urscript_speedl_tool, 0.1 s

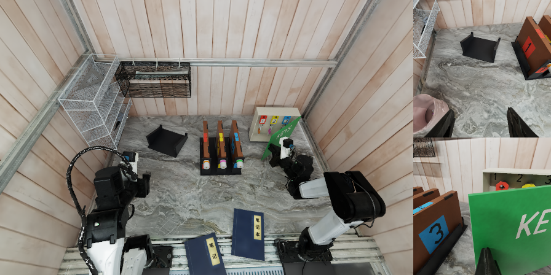R 316 725 528, -35 9 93, 94 1 35, 0. L -226 615 320, 5 57 82, 100 0 -6, 60. Camera 878, 1 78 62, 100 -1 0

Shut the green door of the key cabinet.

speedl(in_tool([0.011, -0.020, 0.101, 0.00, 0.00, 0.00]), a=5) # right
rq_move(255) # right
speedl(in_tool([0.000, 0.000, 0.000, 0.00, 0.00, 0.00]), a=5) # left
rq_move(91) # left
